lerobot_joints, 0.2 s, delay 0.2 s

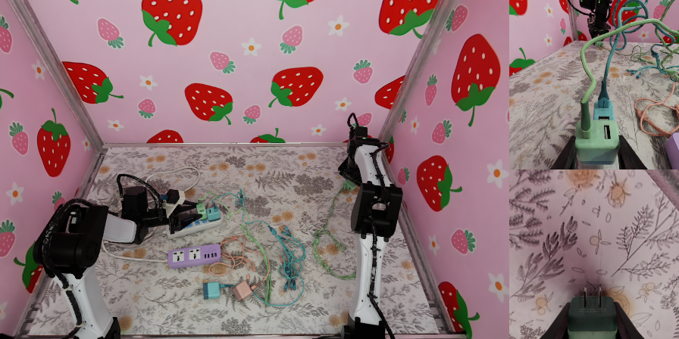R joints -9 149 137 -64 10 34, 544 -422 28, 21 -21 -96, -71 -71 0, 40. L joints -4 114 45 39 66 30, 382 129 83, 30 -93 -20, -95 -30 -4, 39. Camera -126 -54 887, 65 0 -76, -1 -100 0
{"right_j1.pos": -9.0, "right_j2.pos": 149.1, "right_j3.pos": 137.0, "right_j4.pos": -63.9, "right_j5.pos": 10.3, "right_j6.pos": 34.3, "right_grip.pos": 41, "left_j1.pos": -4.0, "left_j2.pos": 113.8, "left_j3.pos": 44.7, "left_j4.pos": 39.5, "left_j5.pos": 65.8, "left_j6.pos": 29.9, "left_grip.pos": 41}

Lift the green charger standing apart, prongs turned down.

{"right_j1.pos": -9.0, "right_j2.pos": 149.1, "right_j3.pos": 136.9, "right_j4.pos": -64.0, "right_j5.pos": 10.3, "right_j6.pos": 34.3, "right_grip.pos": 0, "left_j1.pos": -3.9, "left_j2.pos": 110.9, "left_j3.pos": 43.9, "left_j4.pos": 34.4, "left_j5.pos": 65.4, "left_j6.pos": 30.0, "left_grip.pos": 0}
